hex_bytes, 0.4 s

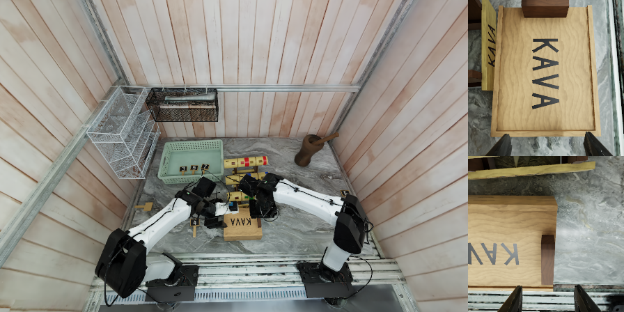R 110 780 315, 0 100 -1, 100 0 4, 44. L -42 794 309, 56 83 1, 3 -1 -100, 62. Camera 904, 0 77 63, 100 0 0

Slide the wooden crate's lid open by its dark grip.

7F480B9357F87F581588477C7D48B880580580491A
